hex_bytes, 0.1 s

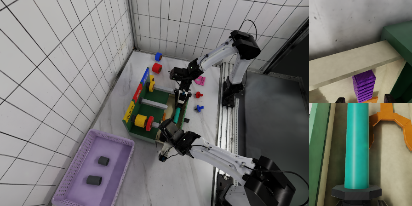R 144 758 429, -25 72 -65, -95 -4 31, 35. L 57 738 233, -23 87 42, -88 -37 29, 36. Camera 798, 0 86 50, 100 1 0

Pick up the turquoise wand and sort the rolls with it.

7F17E68058117FE810A0B8008008008008008009CA
